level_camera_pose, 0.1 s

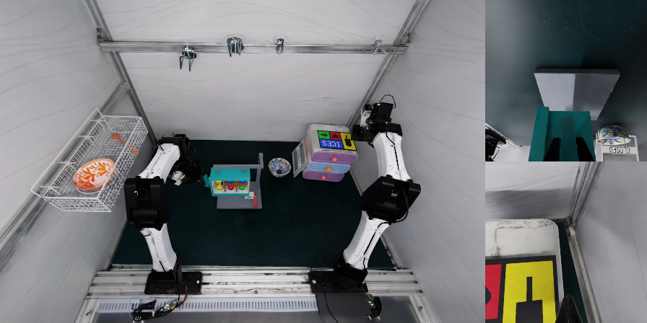R 534 591 665, 25 69 69, 97 -13 -22, 0. L -167 721 487, 42 91 -1, -1 2 100, 10. Camera 865, 1 76 64, 100 -1 0
R634648416525569569597487478000 L458680372542591499499502600010

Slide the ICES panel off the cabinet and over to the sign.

R636652421524568569597487479000 L458680372542591499499502600000
